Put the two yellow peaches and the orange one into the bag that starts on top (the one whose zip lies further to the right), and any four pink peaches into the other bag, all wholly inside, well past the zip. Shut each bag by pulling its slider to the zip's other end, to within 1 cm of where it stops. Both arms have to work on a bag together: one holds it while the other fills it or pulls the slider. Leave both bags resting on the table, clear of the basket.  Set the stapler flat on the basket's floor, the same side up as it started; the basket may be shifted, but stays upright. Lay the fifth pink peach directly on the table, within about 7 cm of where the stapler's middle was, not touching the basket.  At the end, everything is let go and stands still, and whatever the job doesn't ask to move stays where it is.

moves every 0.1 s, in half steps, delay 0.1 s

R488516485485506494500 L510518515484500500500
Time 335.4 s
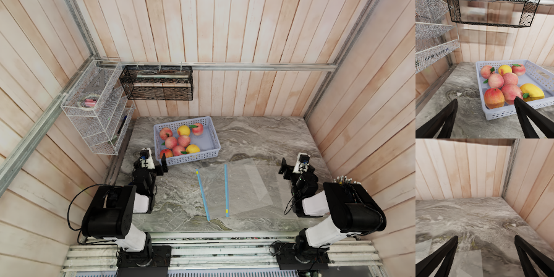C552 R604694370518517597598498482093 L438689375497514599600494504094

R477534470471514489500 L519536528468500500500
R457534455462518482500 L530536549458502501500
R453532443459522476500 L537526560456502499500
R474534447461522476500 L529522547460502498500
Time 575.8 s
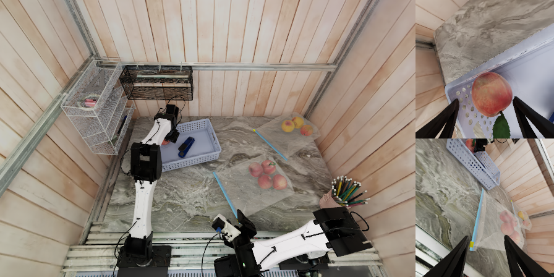C552 R526691305489543590563434540059 L439710419465586536588544482089

L496548502488502497500
L496548502488502497500
L494550501488502499500
L496546498488502499500
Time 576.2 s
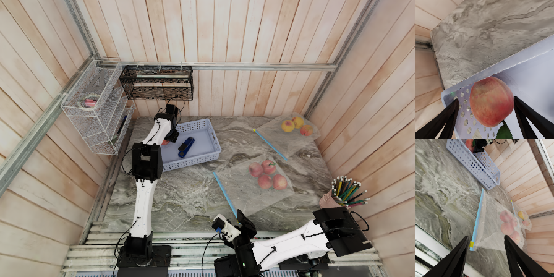C552 R526691305489543590563434540059 L439712421465587536588543481090

L498542496488502499495
L499536494490502499495
L501534494490502499491
L501532494490502499491
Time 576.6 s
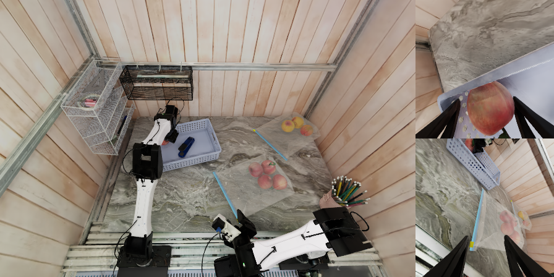C552 R526691305489543590563434540059 L438713421465587535588543481083

L501532492490502499491
L499530492492502499491
L499522492494502499491
L500512496496502498491
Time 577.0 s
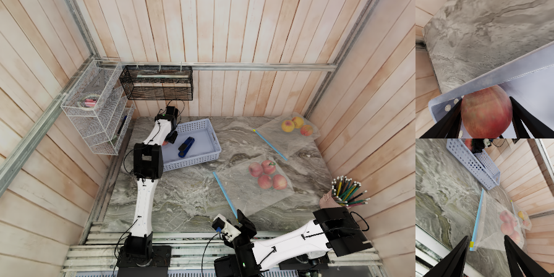C552 R526691305489543590563434540059 L438715421465588533588543479072

L500512496496500498491
L500512496496500498491
L500510496496500498495
L500510496496500498495
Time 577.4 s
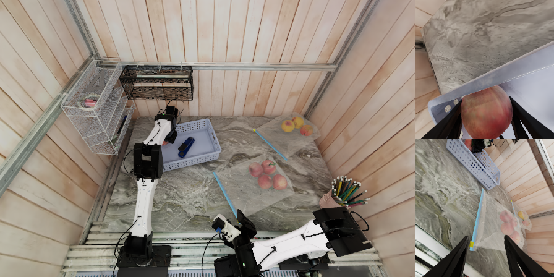C552 R526691305489543590563434540059 L438716421465588533588542479070

L502510496498500498495
L502510496498500500506
L500510496
L500510496
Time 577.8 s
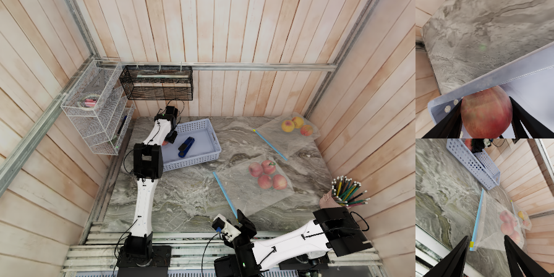C552 R526691305489543590563434540059 L438716421466588533588542479070

L502510496
L502510496
L502510496
L502510496
L499464494512498501500
L497418492526498501500
L498380482522492500500
L498344480516486500500
L500350498518486500500
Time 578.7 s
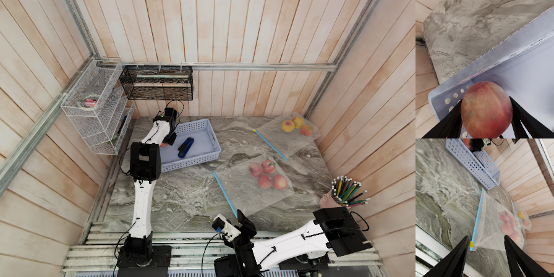C552 R526691305489543590563434540059 L438712417466588532589542480070

L501358476522486502500
L504388443522484502500
L503402437520486502500
L504394447525486503500
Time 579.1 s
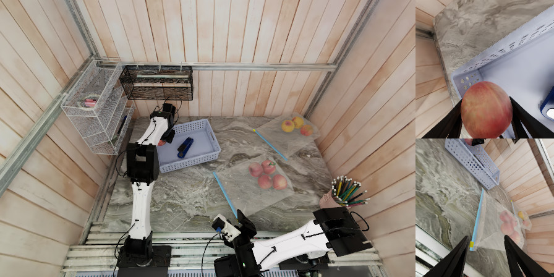C552 R526691305489543590563434540059 L438704408465589529590540484070

L503396453528484503500
L501408436523484504500
L500416448521486506500
L496418444519486506500
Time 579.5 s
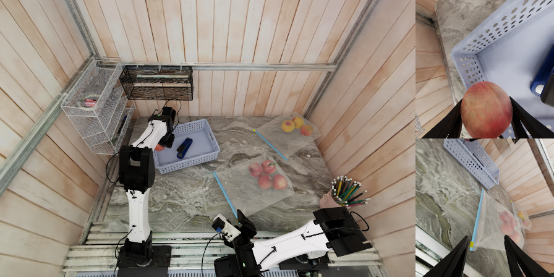C552 R526691305489543590563434540059 L439699398465589529591540489070

L495424438517486506500
L497426420515486504500
L497428436515486506500
L494430432513486507500
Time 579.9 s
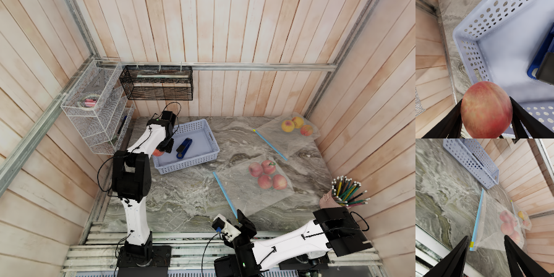C552 R526691305489543590563434540059 L439696386463589526591540492070

L496434430515488506500
L499436416513488505500
L501434437515490504500
L491438439515490504500
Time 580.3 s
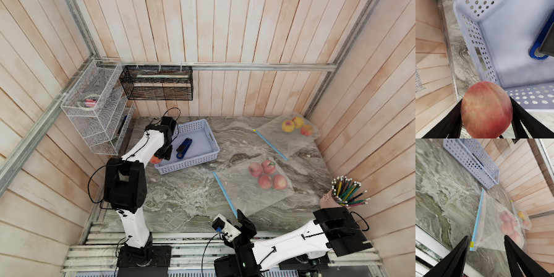C552 R526691305489543590563434540059 L439693374461589523591541495070

L483446436517490504500
L481452434515492504500
L465452440517492504500
L452460445517492504500
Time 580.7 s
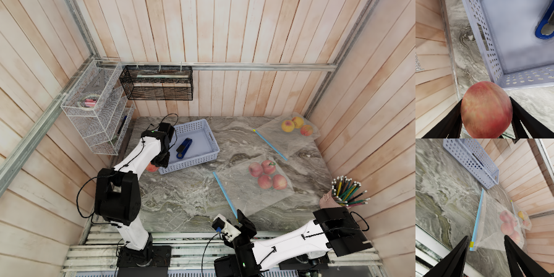C552 R526691305489543590563434540059 L437692364461590521591541497070

L451466455517494504500
L440472464517496504500
L435476477519498504500
L429482476518498502500
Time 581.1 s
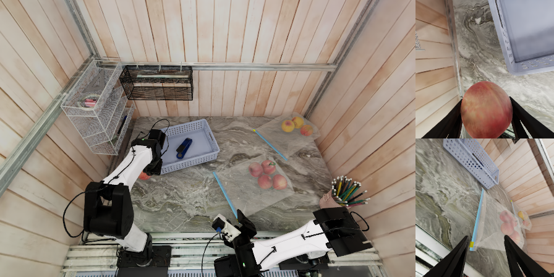C552 R526691305489543590563434540059 L428694354459590517591541501070

L427486478519496504500
L428490486521496504500
L435490491521498506500
L444508500523500506500
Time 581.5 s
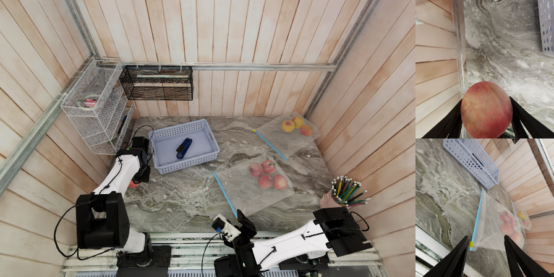C552 R526691305489543590563434540059 L415698347459590514591541506070

L453522509527502507500
L466518518527504507500
L472516521527504507500
L475510527527502509500
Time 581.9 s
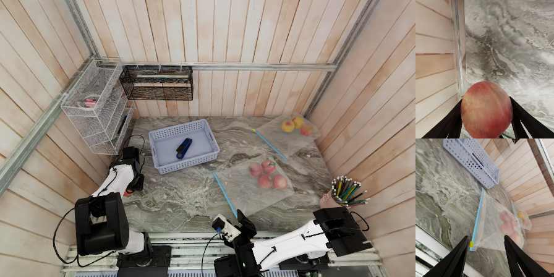C552 R526691305489543590563434540059 L410708343459590514591540508070

L476512523523502509500
L478510521521500508500
L483496526519500508500
L489492523517500506500
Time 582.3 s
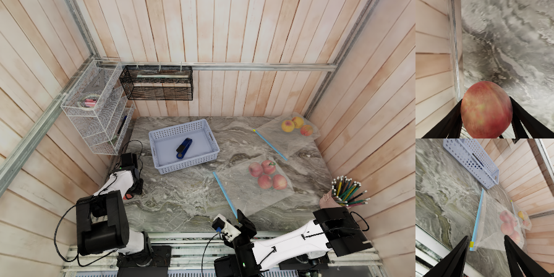C552 R526691305489543590563434540059 L407714341459590516591540509070

L492490519513500507500
L493494511511500507500
L495494507509500505500
L494494505509500505500
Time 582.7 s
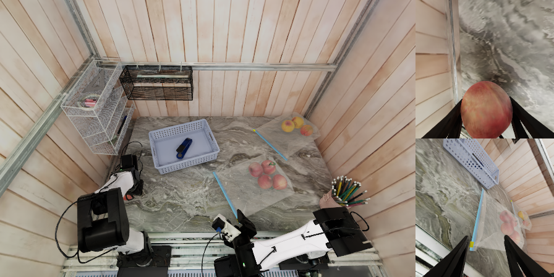C552 R526691305489543590563434540059 L407716342459589517591540509070

L494496503507500505500
L496500498504498504500
L496502498504498504500
L496502498
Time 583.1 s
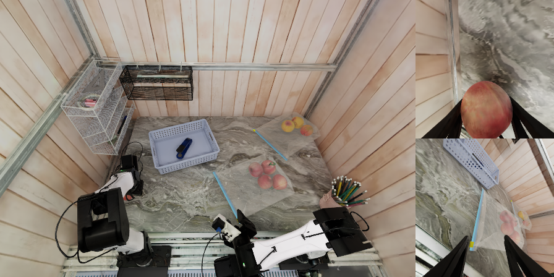C552 R526691305489543590563434540060 L407716342458589517591541509070

L496502498
L496502498
L496502498
L496502498
L498502498
L498502498
L498502496
L498502496504498504514
L498502496
L498500498502498504496
L495486509508498503491
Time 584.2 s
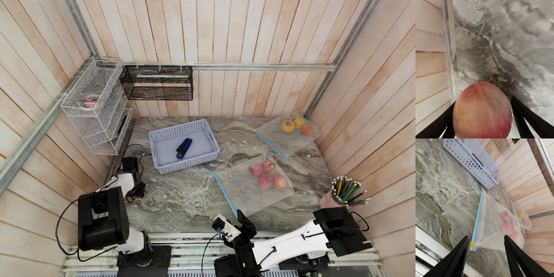C552 R526691305489543590563434540060 L407719340459590515591540508078

L494480515511498505493
L494480515511498505500
L495482513509498505500
L495484511506498503500
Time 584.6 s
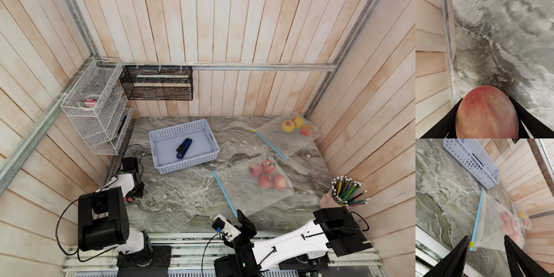C552 R526691305489543590563434540060 L407718341458589517591541509072

L497490506504500504517
L496494504502500502517
L498494504502500502510
hold
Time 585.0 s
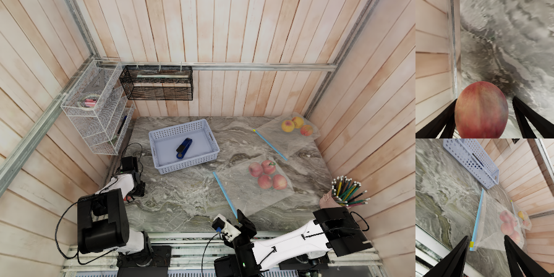C552 R526691305489543590563434540060 L407717341457588518590542510088

hold
hold
L510482485494498499500
L521464470490498497500
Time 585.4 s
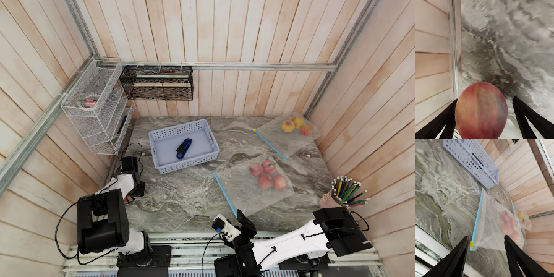C552 R526691305489543590563434540060 L406716341457588518590542511088

L528444465488498497500
L530438462488498497500
L533434454486496498500
L536432442484496498500
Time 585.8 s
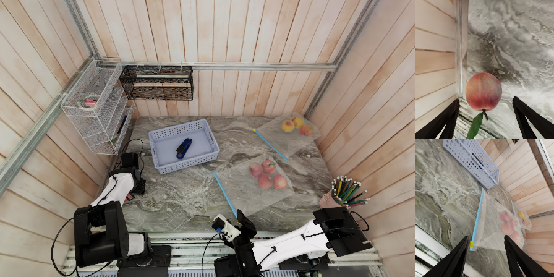C552 R526691305489543590563434540060 L410705339457588518590542511088

L539418453492498499500
L539408467500502500500
L526438477
L511474477494498501500
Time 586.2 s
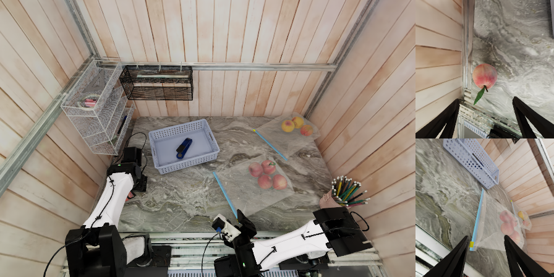C552 R526691305489543590563434540060 L416690338457587524590541512088

L503506473486496500500
L502512480486498500500
L500510486490500499500
L501508490492500499500
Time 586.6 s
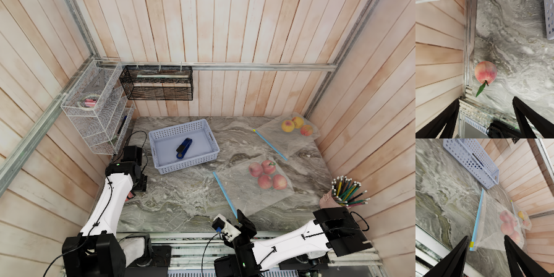C552 R526691305489543590563434540060 L417690335457588521590542512088

L501506494494500501500
L502506496
hold
hold
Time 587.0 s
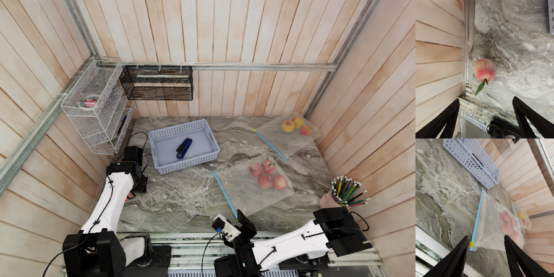C552 R526691305489543590563434540060 L417690334457588518590542511088

hold
hold
hold
hold
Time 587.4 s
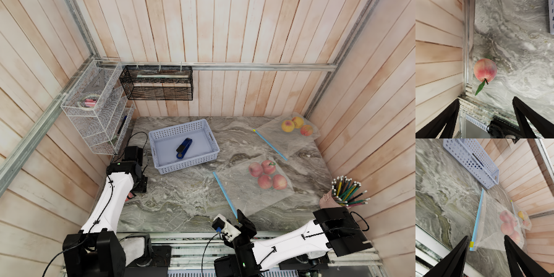C552 R526691305489543590563434540060 L417690334456588518590542511088

hold
hold
hold
hold
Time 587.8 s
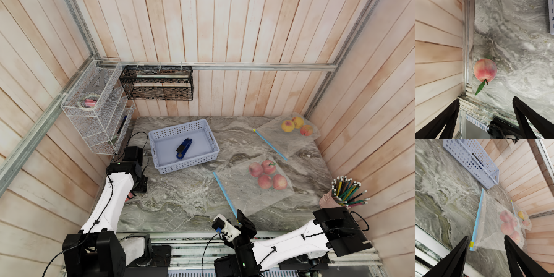C552 R526691305489543590563434540060 L417690334456588518590542511088

hold
hold
hold
hold
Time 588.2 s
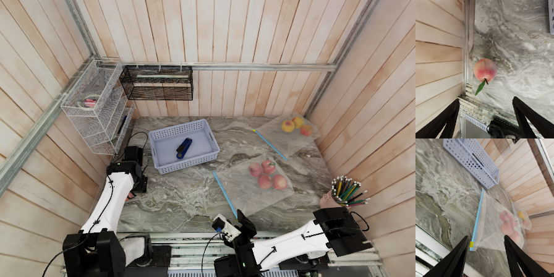C552 R526691305489543590563434540060 L417690334456588518590542511088

done
